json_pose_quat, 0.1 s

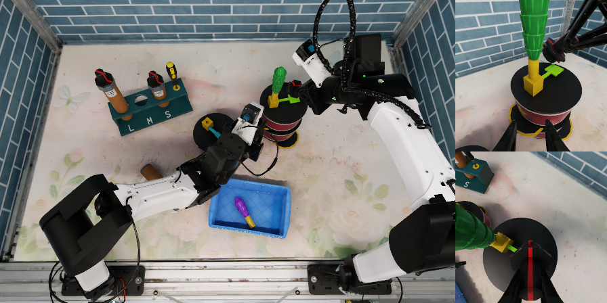R 425 -188 203, 49 45 -75, 67 -75 -1, 20. L 368 -82 154, 81 -52 -25, -54 -84 1, 32. Camera 10 -12 845, 37 1 -93, 0 -100 -1
{"right": {"position": [0.425, -0.188, 0.203], "rotation": [0.132, -0.874, -0.331, -0.329], "gripper": 0.020}, "left": {"position": [0.368, -0.082, 0.154], "rotation": [0.174, 0.760, -0.220, 0.586], "gripper": 0.032}}

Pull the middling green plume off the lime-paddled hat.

{"right": {"position": [0.430, -0.187, 0.201], "rotation": [0.121, -0.882, -0.326, -0.319], "gripper": 0.008}, "left": {"position": [0.380, -0.095, 0.184], "rotation": [0.196, 0.719, -0.224, 0.628], "gripper": 0.031}}
